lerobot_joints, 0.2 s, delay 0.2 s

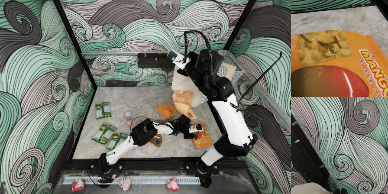R joints 36 93 133 -42 26 -60, 362 -116 592, 98 19 -3, 12 -47 87, 3. L joints -64 148 108 5 29 19, 209 -318 38, -12 -86 -49, -99 15 -1, 37. Camera -153 60 887, 65 0 -76, 0 -100 0
{"right_j1.pos": 36.3, "right_j2.pos": 93.1, "right_j3.pos": 132.8, "right_j4.pos": -41.9, "right_j5.pos": 25.7, "right_j6.pos": -59.7, "right_grip.pos": 4, "left_j1.pos": -63.7, "left_j2.pos": 147.7, "left_j3.pos": 108.1, "left_j4.pos": 5.1, "left_j5.pos": 28.6, "left_j6.pos": 19.4, "left_grip.pos": 38}

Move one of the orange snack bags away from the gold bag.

{"right_j1.pos": 36.3, "right_j2.pos": 93.1, "right_j3.pos": 132.8, "right_j4.pos": -41.9, "right_j5.pos": 25.7, "right_j6.pos": -59.7, "right_grip.pos": 0, "left_j1.pos": -64.7, "left_j2.pos": 149.0, "left_j3.pos": 108.1, "left_j4.pos": 4.5, "left_j5.pos": 27.0, "left_j6.pos": 18.2, "left_grip.pos": 38}
